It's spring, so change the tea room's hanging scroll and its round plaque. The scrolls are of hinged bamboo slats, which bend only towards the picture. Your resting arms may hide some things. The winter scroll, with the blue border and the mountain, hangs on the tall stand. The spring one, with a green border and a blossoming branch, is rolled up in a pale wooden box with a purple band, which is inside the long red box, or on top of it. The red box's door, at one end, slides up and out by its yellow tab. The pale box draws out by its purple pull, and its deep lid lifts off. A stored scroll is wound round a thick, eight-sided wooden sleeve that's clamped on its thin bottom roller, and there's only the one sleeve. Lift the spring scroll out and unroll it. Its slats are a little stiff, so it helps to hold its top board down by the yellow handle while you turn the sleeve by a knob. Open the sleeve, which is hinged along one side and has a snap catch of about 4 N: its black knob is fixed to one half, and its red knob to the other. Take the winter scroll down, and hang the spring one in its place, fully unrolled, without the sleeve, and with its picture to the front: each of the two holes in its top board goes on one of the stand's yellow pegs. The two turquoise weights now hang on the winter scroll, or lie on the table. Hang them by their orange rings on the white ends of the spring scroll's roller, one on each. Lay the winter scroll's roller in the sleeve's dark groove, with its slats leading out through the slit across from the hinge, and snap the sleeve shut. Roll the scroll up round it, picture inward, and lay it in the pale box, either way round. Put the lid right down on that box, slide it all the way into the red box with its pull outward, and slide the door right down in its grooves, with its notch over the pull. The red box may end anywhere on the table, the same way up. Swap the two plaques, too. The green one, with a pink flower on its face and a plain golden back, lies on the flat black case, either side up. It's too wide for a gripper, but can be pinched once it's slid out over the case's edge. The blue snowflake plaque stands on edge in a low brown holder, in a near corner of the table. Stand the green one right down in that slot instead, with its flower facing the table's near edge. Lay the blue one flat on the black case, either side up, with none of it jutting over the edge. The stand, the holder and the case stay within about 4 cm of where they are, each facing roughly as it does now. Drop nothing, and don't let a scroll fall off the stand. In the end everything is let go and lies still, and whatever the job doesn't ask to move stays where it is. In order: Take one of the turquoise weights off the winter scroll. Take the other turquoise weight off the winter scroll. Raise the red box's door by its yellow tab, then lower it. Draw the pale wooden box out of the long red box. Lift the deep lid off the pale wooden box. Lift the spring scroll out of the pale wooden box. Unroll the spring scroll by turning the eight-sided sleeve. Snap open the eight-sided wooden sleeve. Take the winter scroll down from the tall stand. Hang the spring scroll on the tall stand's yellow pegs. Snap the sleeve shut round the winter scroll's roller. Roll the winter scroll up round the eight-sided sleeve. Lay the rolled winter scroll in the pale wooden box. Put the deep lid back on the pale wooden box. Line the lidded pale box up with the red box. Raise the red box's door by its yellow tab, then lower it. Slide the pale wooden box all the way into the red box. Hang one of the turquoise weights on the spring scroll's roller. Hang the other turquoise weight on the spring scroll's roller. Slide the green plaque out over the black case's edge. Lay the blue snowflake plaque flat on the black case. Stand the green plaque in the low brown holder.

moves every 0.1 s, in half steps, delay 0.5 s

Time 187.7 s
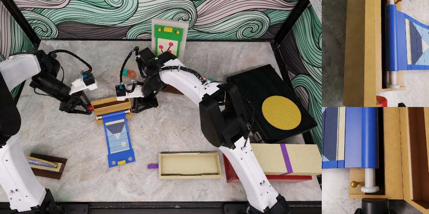C562 R475670338449583476475513596024 L436664335563576483522462410040

L500500500500500500476
L500500500500500500476
R500500498 L498502512513498505490
R501500496 L495506522529498508490
R501500494 L496504518542498513490
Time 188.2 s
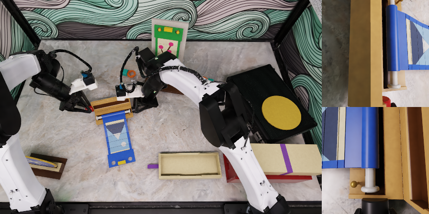C562 R475670338449583476474512596024 L436664335563576483522462410024

R501500494 L499500516552498515490
R501500494 L499500514556500518490
R502500492 L497498514556498518490
R504500493 L495496513555498520490
R504500491 L495494513555498520490
R506500491 L497492514555498520490
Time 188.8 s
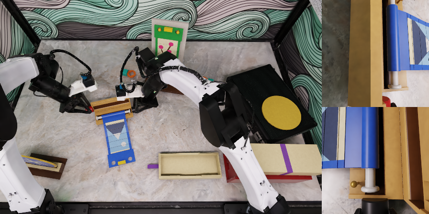C562 R475670338449583475474512596024 L437664334561579493523474406024

R506500489 L497490514557498520490
R506500489 L501496496557498520490
R507500487 L504500482556496518490
R506500489 L503500484542496515490
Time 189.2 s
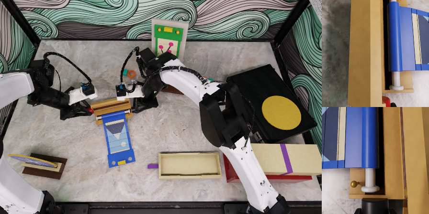C562 R475670338448582475474512596024 L437665333557581513524499403024

R509500494 L505500495523498509490
R511500498501502494490 L505498503509498504490
R513500499501502494490 L506500501505500503517
R511498498501502494490 L506500501505498503517
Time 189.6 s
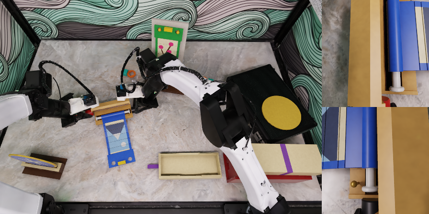C562 R475670337447581475473512596024 L437665331550579535524527407024

R510498500501502494490 L506500501504498503515
R508498500 L501496506505498503500
R508498500 L500490508506498501500
R508498500 L500490508506500501500
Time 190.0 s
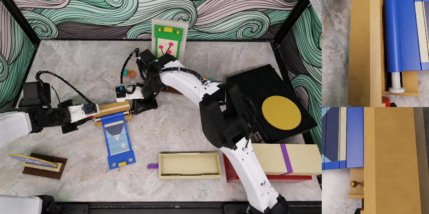C562 R474670337447581474473513595024 L437665329548577541523534409025

R506498499 L503496495492500498500
R507498497 L506502481481500494500
R505498497 L506504479479500494500
R505498497 L506502483468500489500
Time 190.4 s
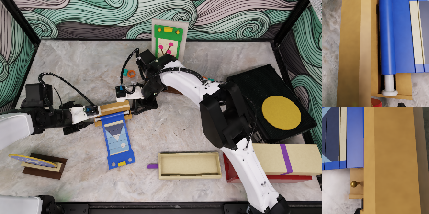C562 R474670337447581475474513596024 L437666328547578541523534409039

R505498497 L505502485458502487500
R505498497 L505504485450502485500
R503498496 L506502481446502483500
L507502475445502480500
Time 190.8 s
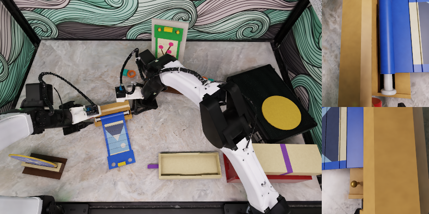C562 R475670337447581475474512596024 L438666328547579539524531408039

L508500473443500478500
L508500473443500478500
L508498471443500478500
L509496469443500478500
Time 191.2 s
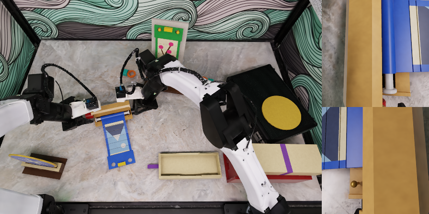C562 R475670336448582475474513596024 L438665329549583525524514404039

L507494469441500477500
L506496473449500479500
L505498478455500480500
L504498480461500482500
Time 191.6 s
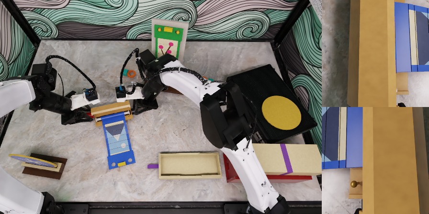C562 R475670336448582475474513596024 L438665330554584507525491404039

L503498486465500482500
L501498486469500483500
L501496484477500485500
L501494484482498488500
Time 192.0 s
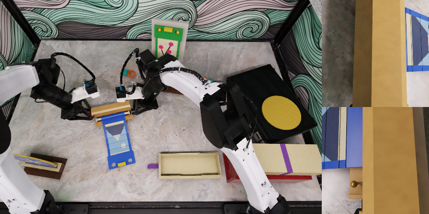C562 R475670336448582475474513596024 L438665330558581490525471408039

L501494486486498489500
L501494486488498489500
L501496488488498489500
L501496486489498492500
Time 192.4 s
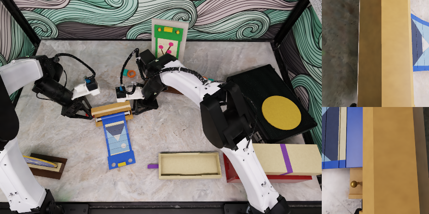C562 R475670336448582475474513596024 L438666331560577481523460411039

L501498488491500494500
L502498490495500497500
L501500496
hold
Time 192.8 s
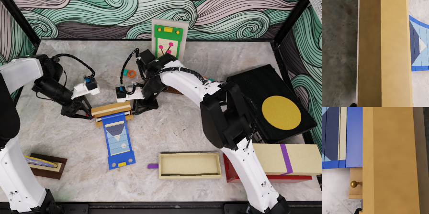C562 R475670336449582475474513596024 L438666330562576480523458412039

hold
hold
L500502500500500502460
L500502502500500502460
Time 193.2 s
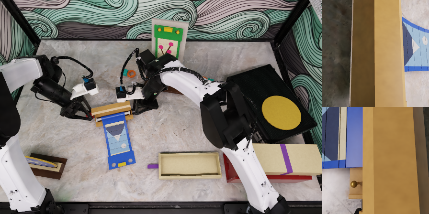C562 R475670336449582475474513596024 L438665329564573478522454414039

L500502502502500500477
L498502502502500502476
L498500502502500502476
L498508512515500505490
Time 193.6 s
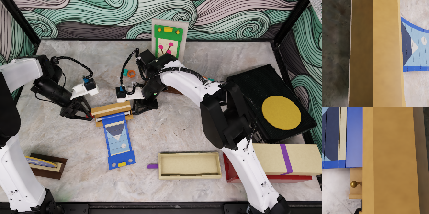C562 R476670336449582475474513596024 L438665329565573477522454414023

R498500500 L495514522531500509490
R500500498 L496514520544500513490
R501500496 L496514520554500515490
L495512522557500518490
R499502496 L493510523559500521490
R499502496 L493508525559500521490
L493506525561498521490
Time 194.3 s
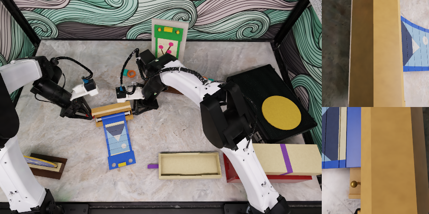C562 R476670336449582475474513596024 L438665329564574481522458412024

L492504527561498521490
L492502529561498521490
L492498529559498521490
L491496531561498521490
